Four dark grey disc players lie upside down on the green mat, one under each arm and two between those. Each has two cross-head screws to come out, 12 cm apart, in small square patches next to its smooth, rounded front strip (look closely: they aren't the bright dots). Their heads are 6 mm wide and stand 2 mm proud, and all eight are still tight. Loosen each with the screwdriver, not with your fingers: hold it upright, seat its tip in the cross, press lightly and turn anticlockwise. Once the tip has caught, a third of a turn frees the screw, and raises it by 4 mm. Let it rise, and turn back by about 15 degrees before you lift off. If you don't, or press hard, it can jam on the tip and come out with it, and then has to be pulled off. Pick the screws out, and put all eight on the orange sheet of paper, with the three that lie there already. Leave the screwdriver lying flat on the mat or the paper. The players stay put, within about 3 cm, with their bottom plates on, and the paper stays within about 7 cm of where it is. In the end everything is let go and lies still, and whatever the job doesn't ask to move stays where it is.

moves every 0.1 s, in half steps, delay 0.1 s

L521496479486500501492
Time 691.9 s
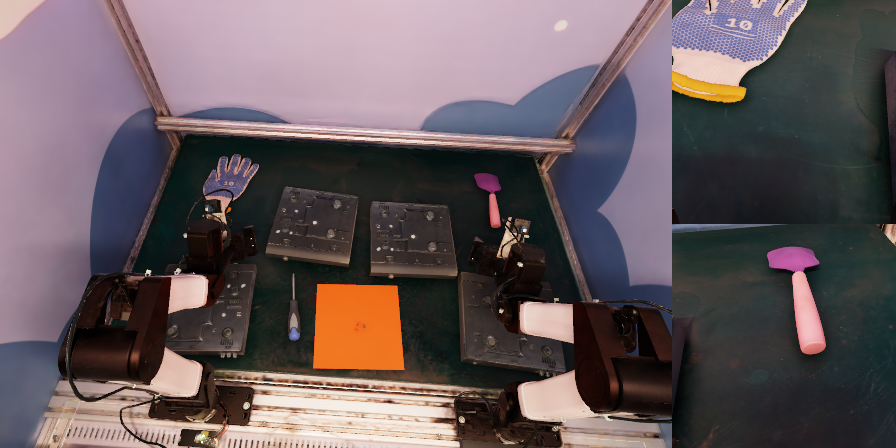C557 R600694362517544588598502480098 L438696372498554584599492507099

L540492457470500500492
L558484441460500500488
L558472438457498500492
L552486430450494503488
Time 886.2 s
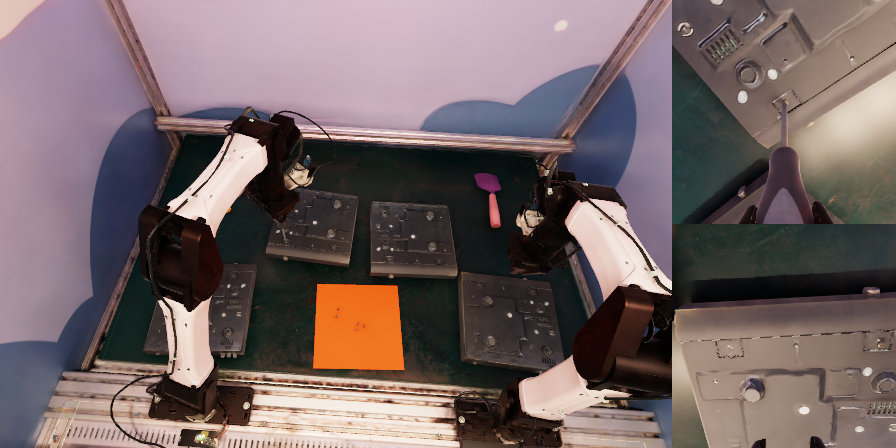C557 R600681337500600502598501482020 L470677367499600503575502434026

L499508496496486501490
L499508496497490502490
L500500500500500500490
hold
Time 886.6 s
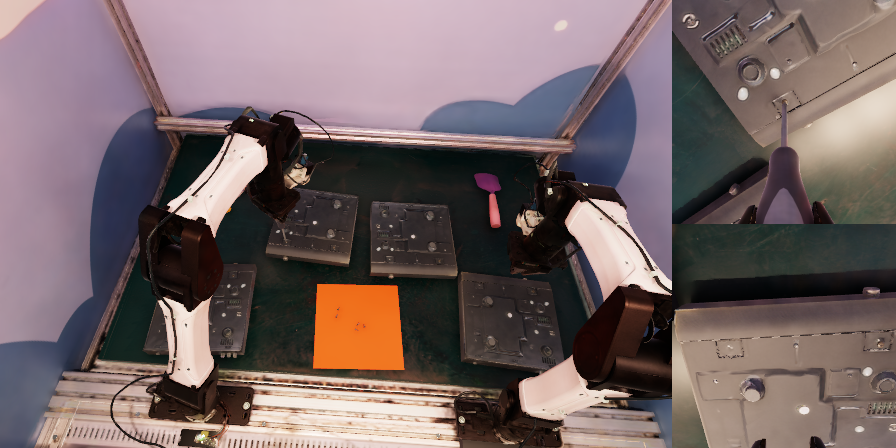C557 R600681337500600502598501482020 L470677367499600503577502437026

hold
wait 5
L500500500500484500490
L500498500499468498490
L502498499500452497490
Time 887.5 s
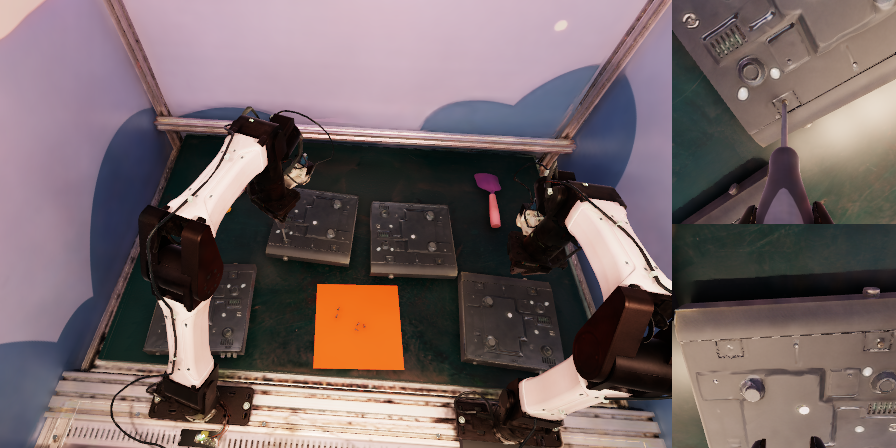C557 R600681337500600502598501482020 L470677367499600503579502438026

L502496499500444497490
L502496499500438497490
L503494498499436496490
L503494498500436497490
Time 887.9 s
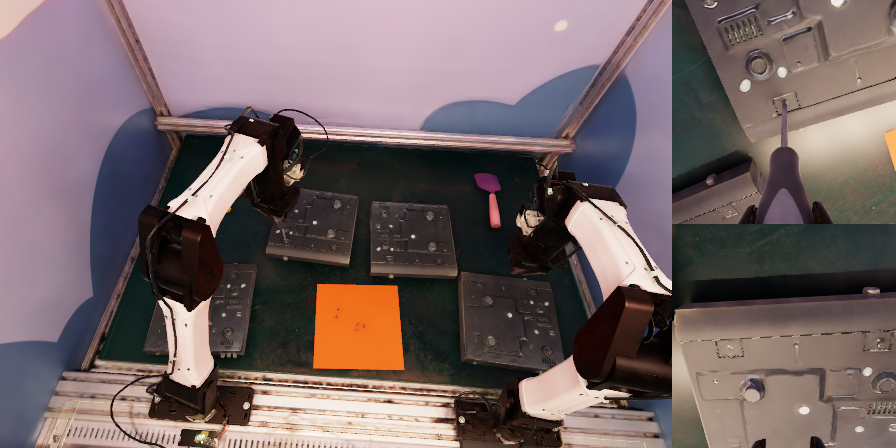C557 R600681337500600502598501482020 L470677367499600502591501458026

L503492498500436497490
L503490498500434497490
L503490498500434497490
L503488498500434497490
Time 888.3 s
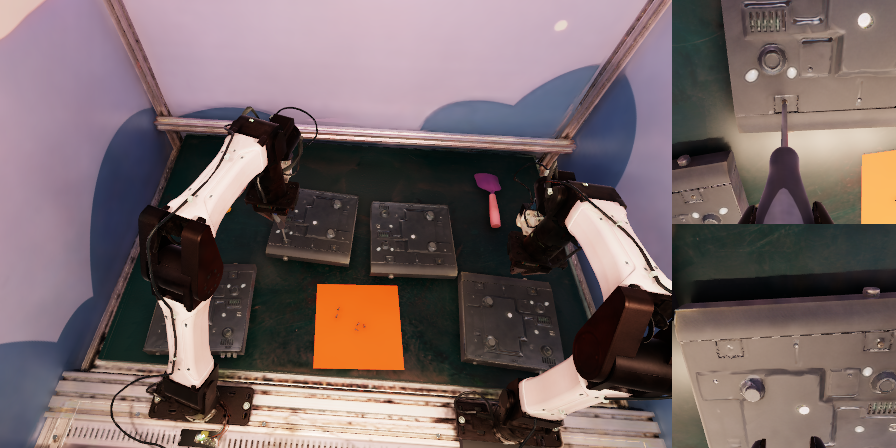C557 R600681337500600502598501482020 L470677367500600501599500490026

L503488498500436497490
L503488498500436497490
L504488499502436499490
L504488499502434499490
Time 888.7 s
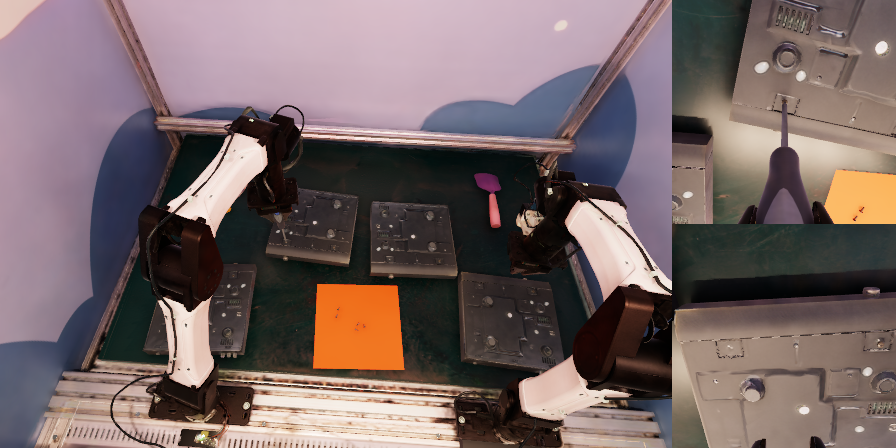C557 R600681337500600502598501482020 L469677367500600500598500519026

L503488500502434499490
L503488500502434499490
L504486499502434499490
L504488499502436499490
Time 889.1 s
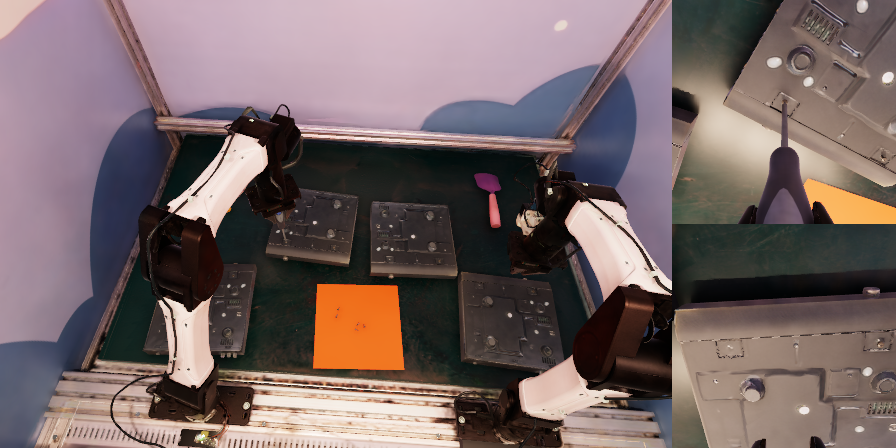C557 R600681337500600502598501482020 L469677367501600499588499547026

L503492500502436499490
L504490502502436499490
L504488499502434499490
L503488500502436499490
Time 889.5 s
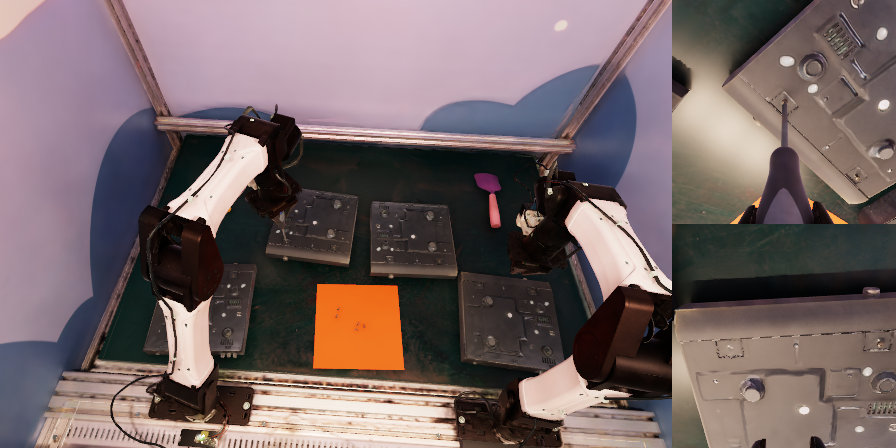C557 R600681337500600502598501482020 L469676367502600499571499570026

L503488500502436499490
L503486500500438500490
L503486500500438500490
L504486502500440500490
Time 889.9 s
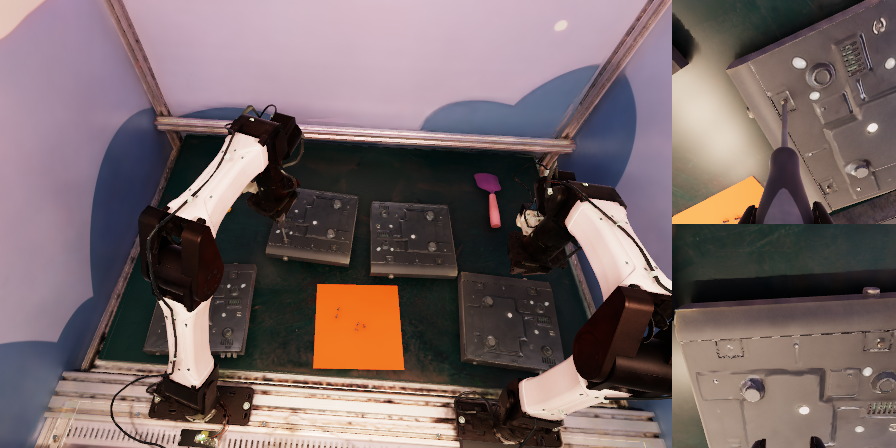C557 R600681337500600502598501482020 L469676367503600499549499587026

L505492504502440499490
L505492504502456499490
L505496504503472500490
L505500504501484502490
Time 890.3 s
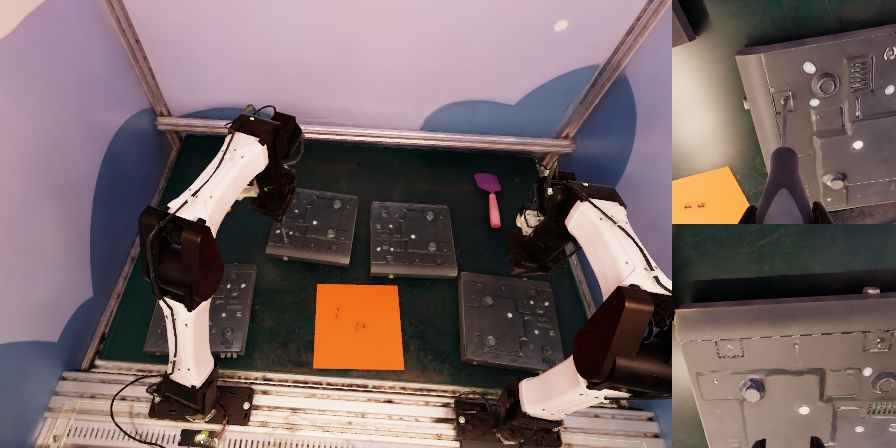C557 R600681337500600502598501482020 L469675367503600499529500596026

L504504502501490502490
L500500500500500500490
L500500500500500500490
hold
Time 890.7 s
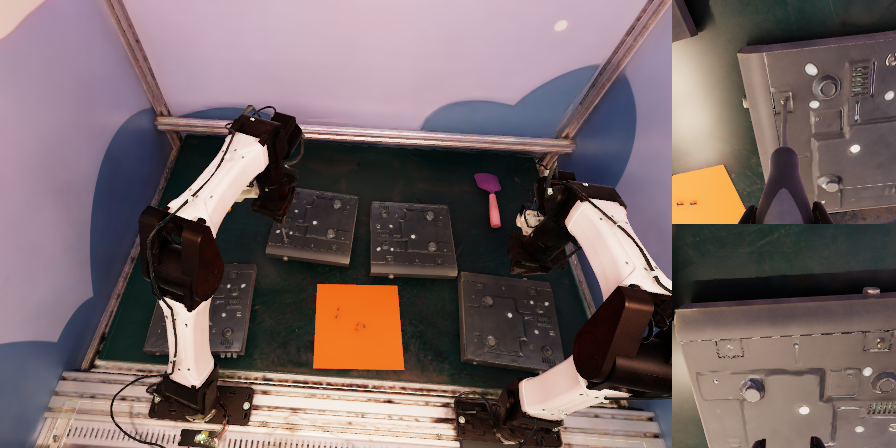C557 R600681337500600502598501482020 L469676367503600499527500596026

hold
L503498498
L503498498
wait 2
L499512496496500501490
L497526490491500505490
L497526490491506505490
L495524491492512503490
L497524492492520503490
L495524491492524503490
L495524491492526503490
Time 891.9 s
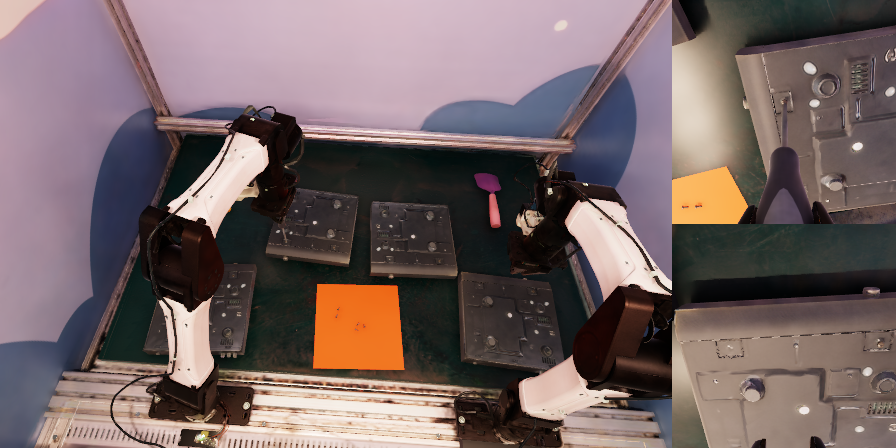C557 R600681337500600502598501482020 L469676367503600499533500594026

L497524490492526503490
L497524490492526503490
L497524490491526505490
L496524488491526505490
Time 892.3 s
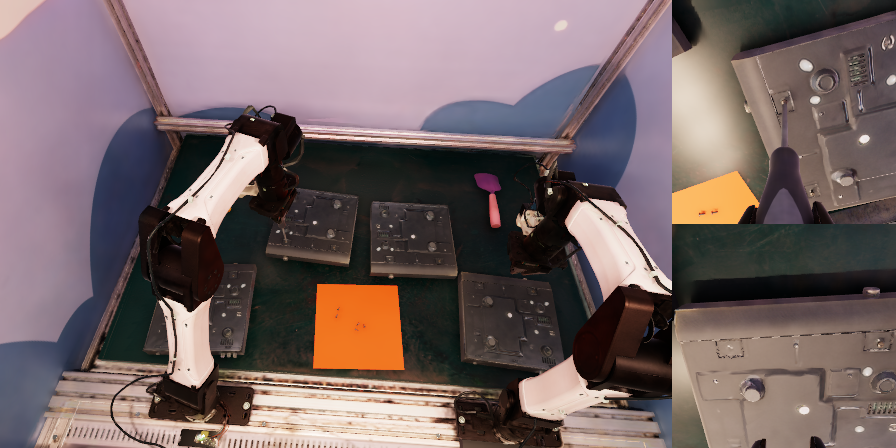C557 R600681337500600502598501482020 L469676367503600499543499590026

L495524491492526503490
L497524492492514503490
L497524492492500503490
L499506496496496501490
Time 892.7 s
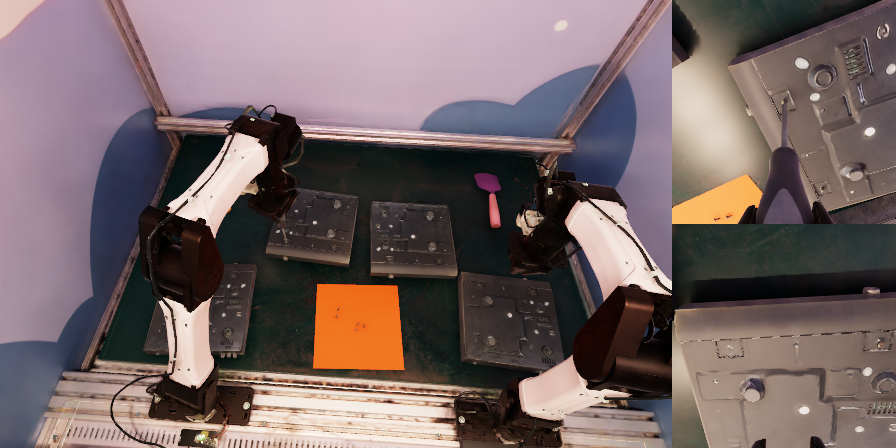C557 R600681337500600502598501482020 L469676367503600499550499586026

L500490500502496499490
L500474500
L500460500
L498458497501510502490
L491470489498524504490
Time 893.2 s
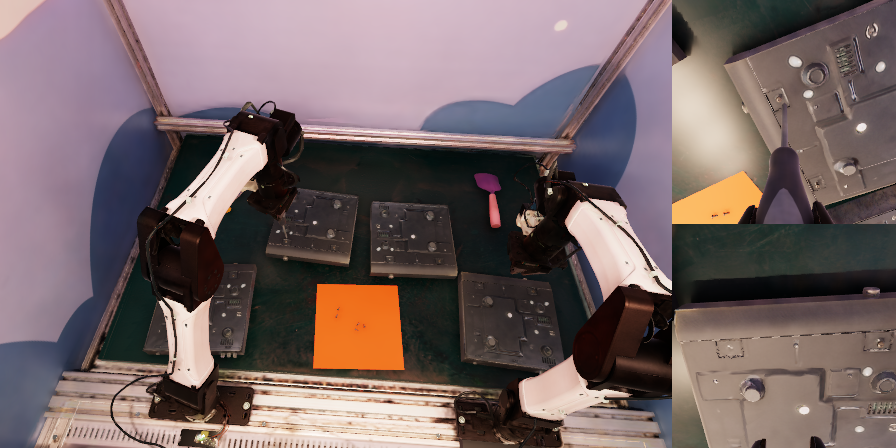C557 R600681337500600502598501482020 L470671368504600503550496586026

L469488466495538506490
L451496449495546506490
L434494434496546505490
L430476435504542502490
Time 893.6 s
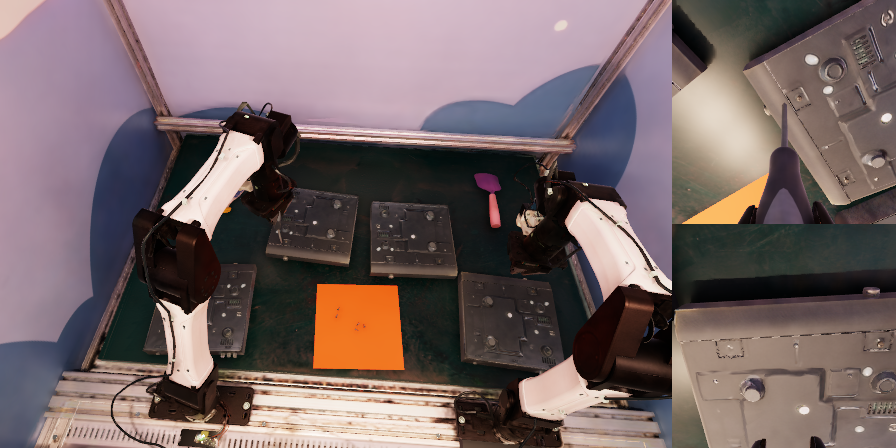C557 R600681337500600502598501482020 L464674361500600495565504576026

L433468443509540498490
L458474465510570500490
L481482485508600501490
L498488497507626502490
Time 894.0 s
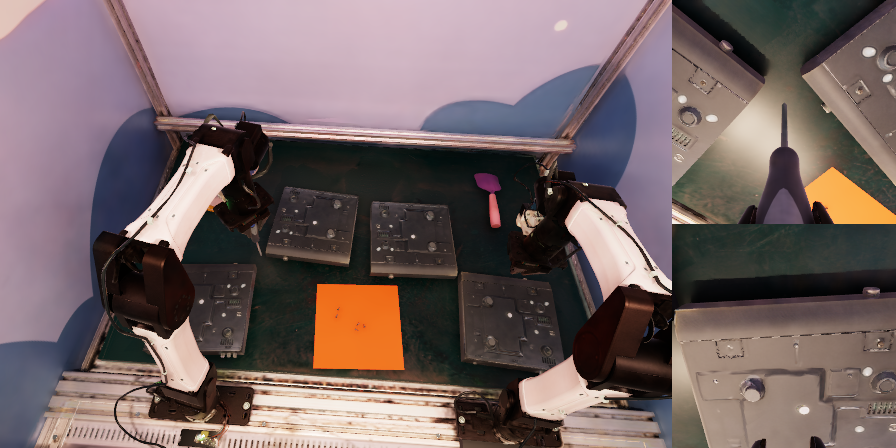C557 R600681337500600502598501482020 L456671355500600497583502556026

L500490497507638502490
L477492477504612502490
L460492460504584502490
L451488449504556502490
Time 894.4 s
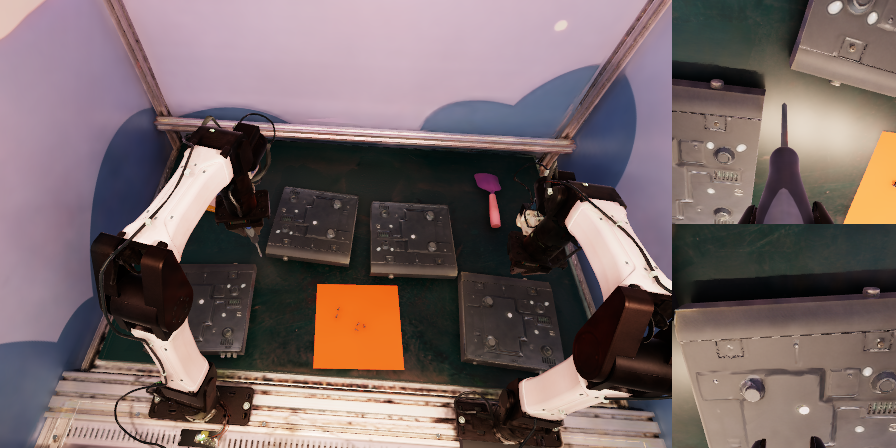C557 R600681337500600502598501482020 L456672353499600497600501508026

L456478459507540500490
L464480470507536500490
L469490476504534499490
L473496478503530500490
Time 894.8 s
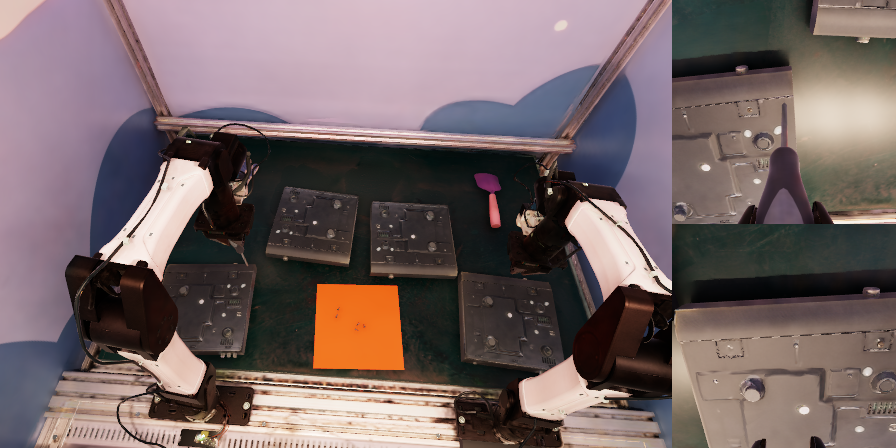C557 R600681337500600502598501482020 L448671347499600498599501486026

L478494481503526500490
L486488488504520499490
L488490494507520500490
L486494495504520499490
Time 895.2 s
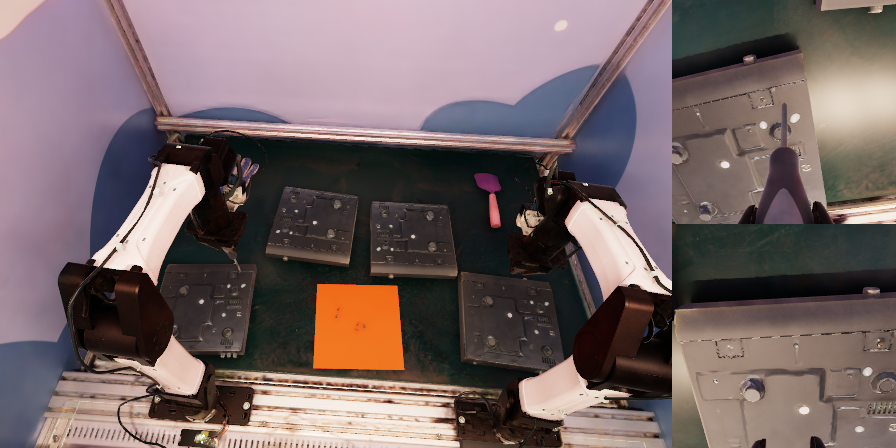C557 R600681337500600502598501482020 L445672345498600497597501475026

L485498497504522499490
L483498501506524501490
L487498500506520501490
L492492499507514500490
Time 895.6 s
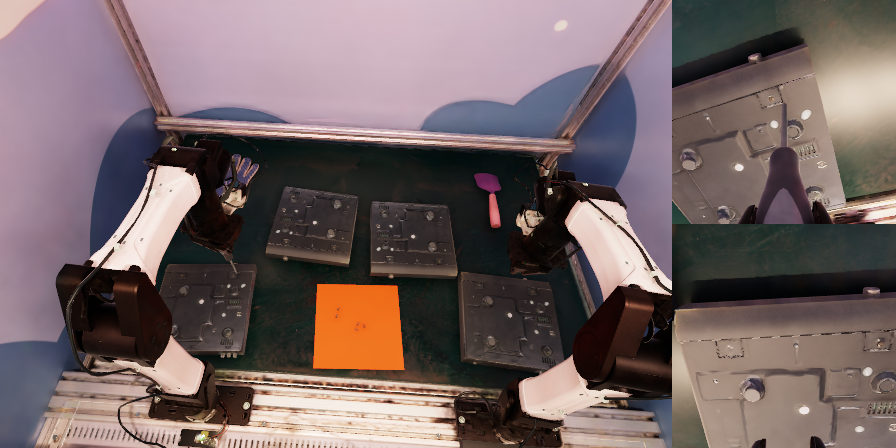C557 R600681337500600502598501482020 L443674344497600497594501467026

L497490500506508498490
L497488500506504498490
L499488498506502498490
L500488500506502498490
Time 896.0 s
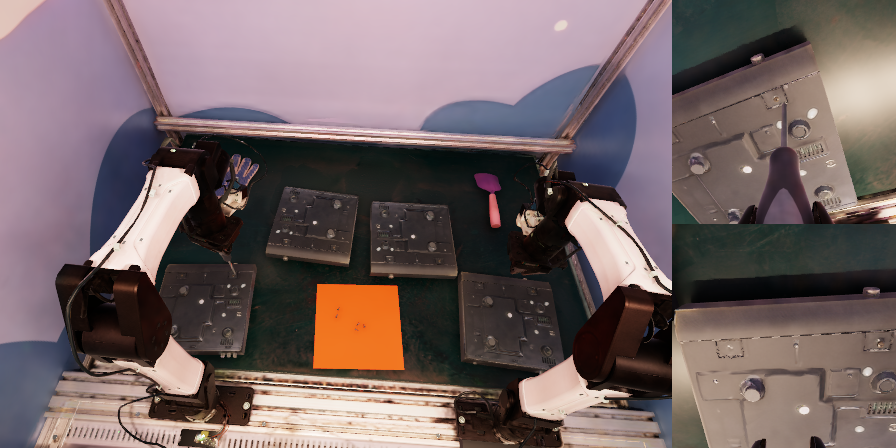C557 R600681337500600502598501482020 L442674344497600497593502463026

L502488499
L502492499
hold
hold
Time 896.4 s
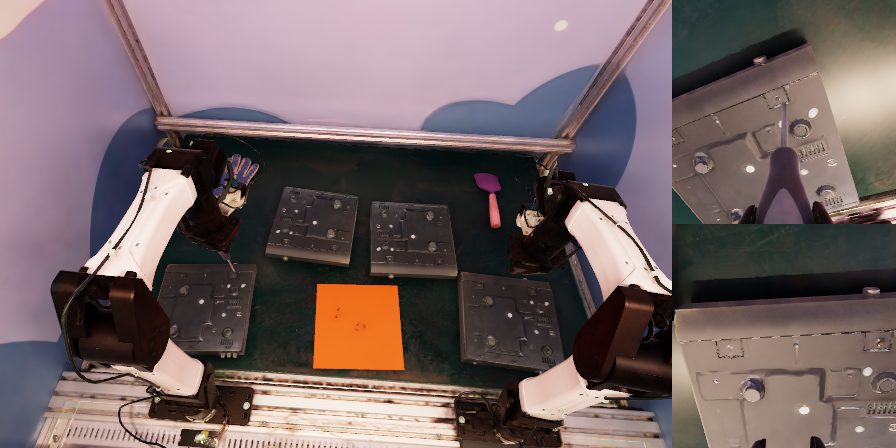C557 R600681337500600502598501482020 L442672344497600500592502462026

hold
L497504500
L494510499
L492514499
L492516499
L494510502
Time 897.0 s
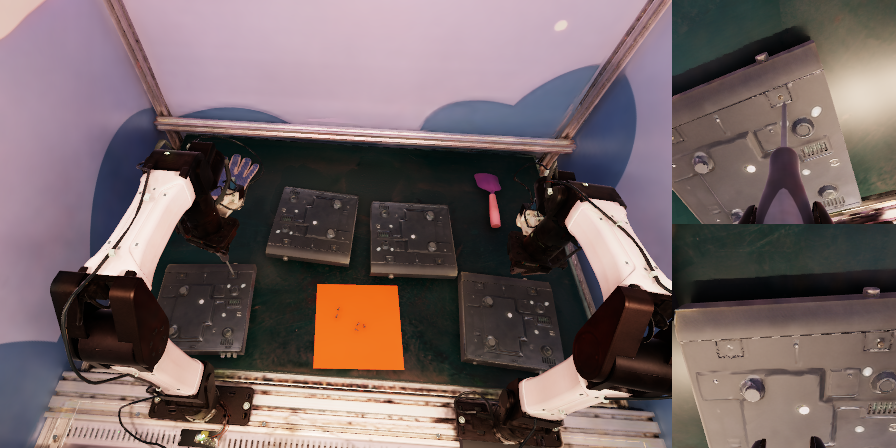C557 R600681337500600502598501482020 L441674344498600499593502463026

L498504504
L501502504
hold
hold
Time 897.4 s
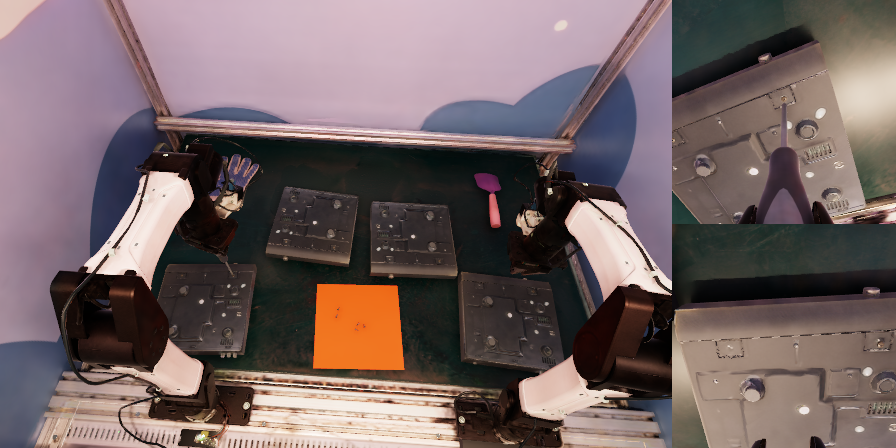C557 R600681337500600502598501482020 L440675344498600499593502462026

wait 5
L500504500498500501490
L500508500496500501490
L500512500
L498514501493500500490
L498518501491500502490
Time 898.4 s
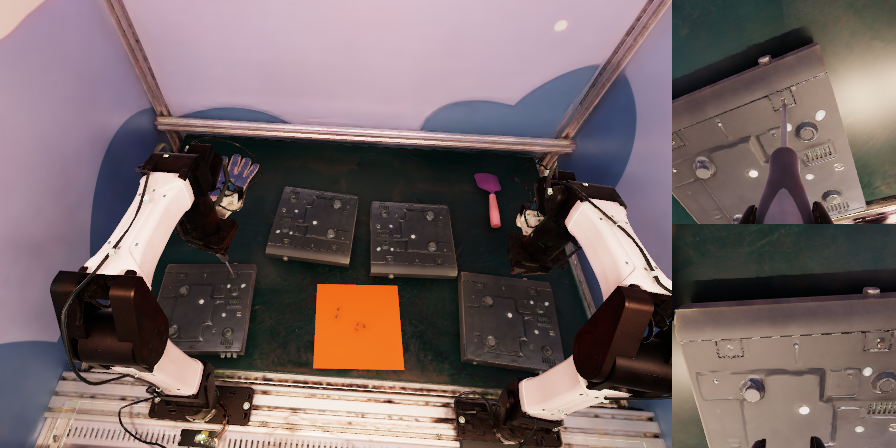C557 R600681337500600502598501482020 L441675344498600499593502462026

L500520503490500500490
L500524503488500501490
L500526503488500501490
L500526503488500501490
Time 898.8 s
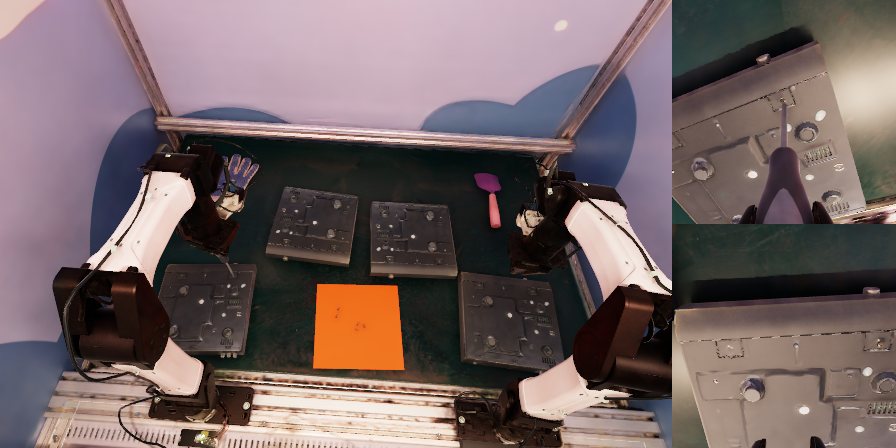C557 R600681337500600502598501482020 L441676344498600498593501462026

L500528503487500503490
L500500500500500500490
hold
L500500500
hold
L499500498500516500490
L498502497498534501490
L497506500498548501490
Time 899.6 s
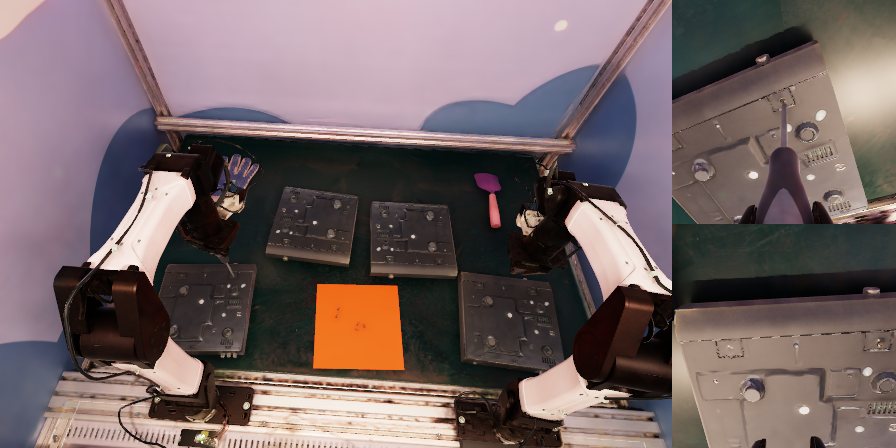C557 R600681337500600502598501482020 L441676344498600498590501457026

L497510500498554501490
L497512500498558501490
L497512500498560501490
L497512502498560501490
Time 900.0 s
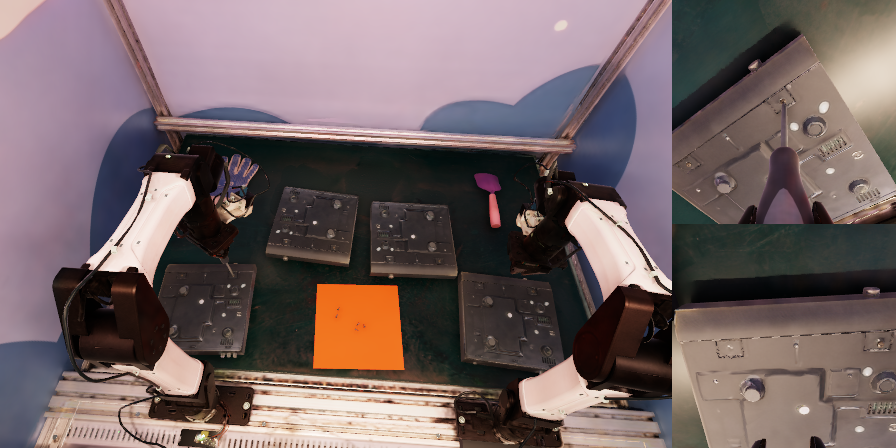C557 R600681337500600502598501482020 L441676344498600500576501435026

L497512502498560501490
L497514500496540501490
L498516497493520500490
L498518497494498499490
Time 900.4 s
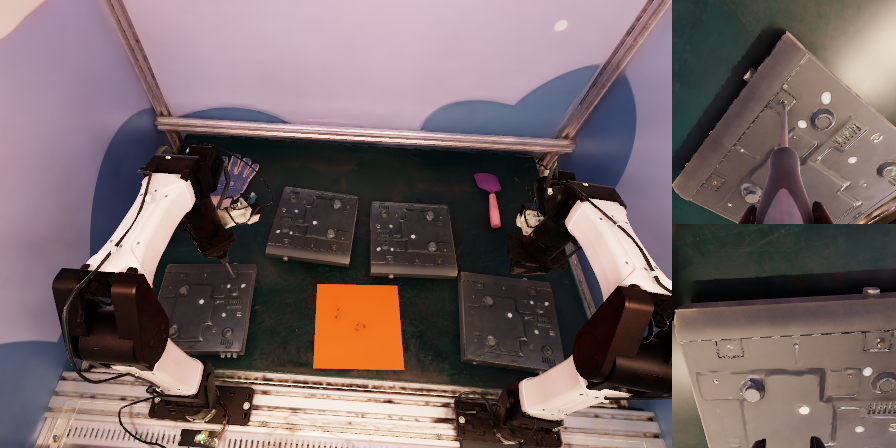C557 R600681337500600502598501482020 L441677344498600501560502420026

L498518497494484499490
L499518496493474500490
L499520496493468500490
L499520496493464500490
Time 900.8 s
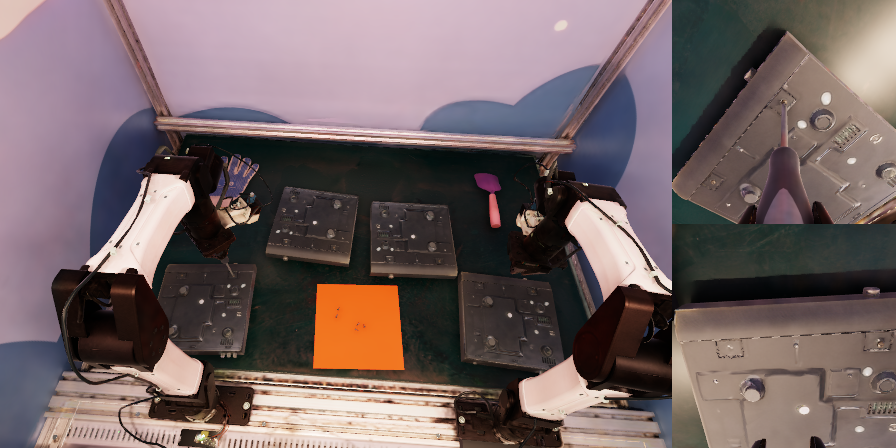C557 R600681337500600502598501482020 L441677344498600501565502424026

L499520496493464500490
L499520496493464500490
L499520496493462500490
L499518496493460500490
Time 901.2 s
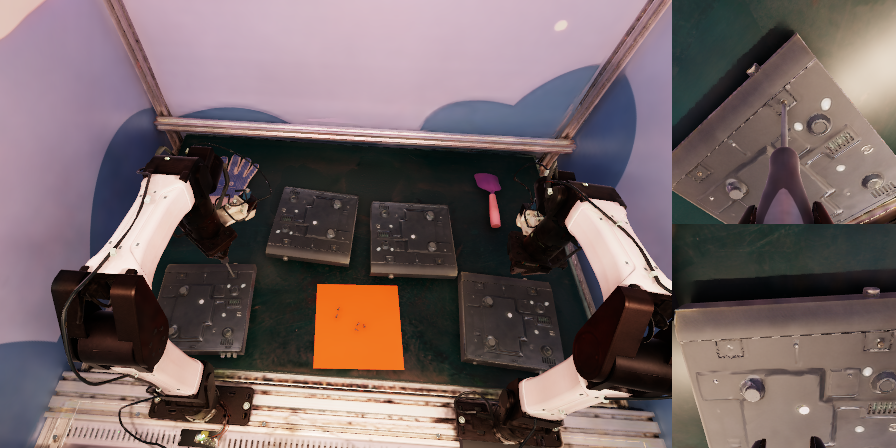C557 R600681337500600502598501482020 L441677344498600500576502435026

L500518497493456500490
L500518497493466500490
L500516497493476500490
L500514497493486500490
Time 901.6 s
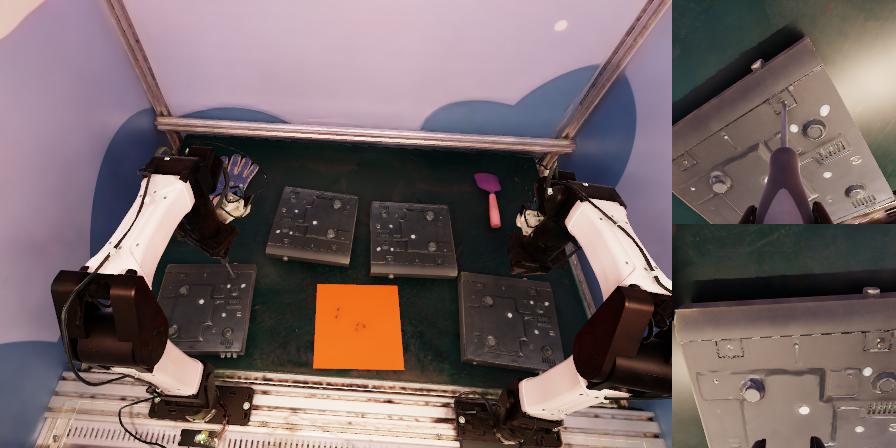C557 R600681337500600502598501482020 L441677344498600500584502447026

L500514497493490500490
L500500500500500500490
hold
hold
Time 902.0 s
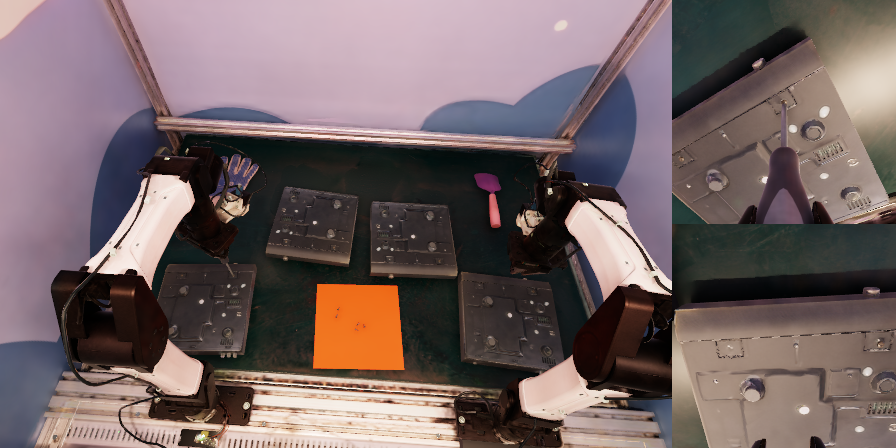C557 R600681337500600502598501482020 L441677344498600500585502448026

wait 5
L500500500500482500490
L502502499500466500490
L502506499500448500490
L502508499500436497490
L502508499499428498490
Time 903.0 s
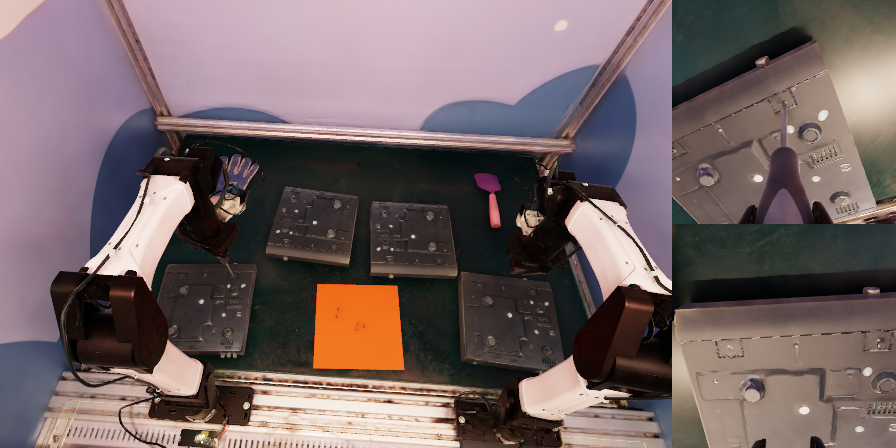C557 R600681337500600502598501482020 L440677344498600500593502463026

L503508500499424498490
L503506500499422498490
L503506500499420498490
L501508502499418498490
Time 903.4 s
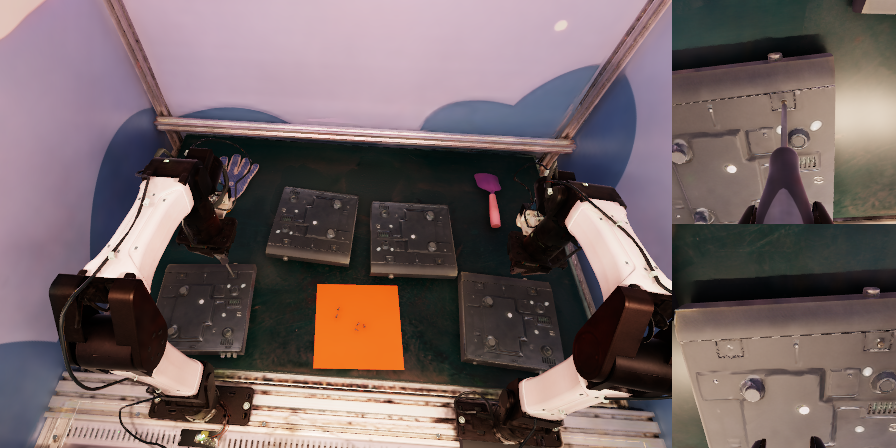C557 R600681337500600502598501482020 L440677344499600500600501497026

L501512502497418500490
L502512503499424498490
L502510503500428500490
L502508503500432500490
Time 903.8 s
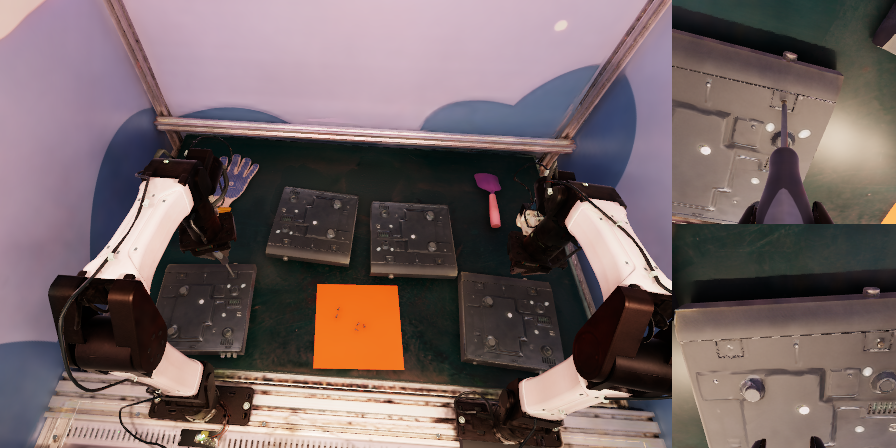C557 R600681337500600502598501482020 L440677343500600499595500532026

L504506505500432500490
L504506505498434501490
L504504505498434501490
L504502505499436498490
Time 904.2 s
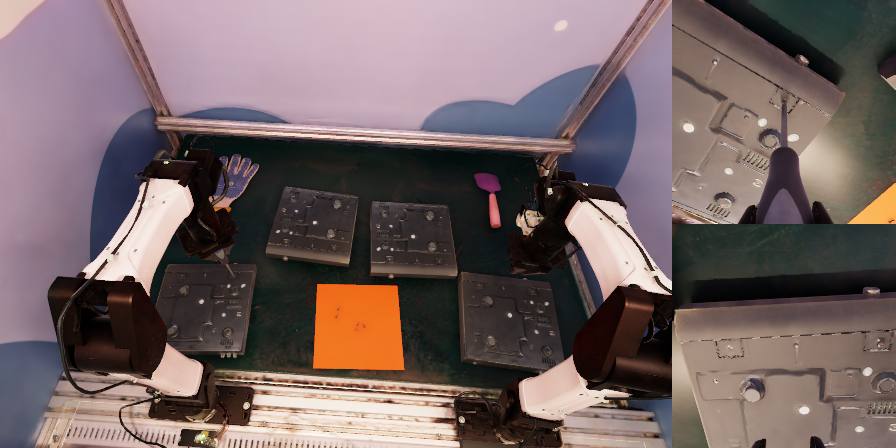C557 R600681337500600502598501482020 L440677343500600499580500559026

L505504506499436498490
L505502506499436498490
L505502506497436500490
L505500506497436500490
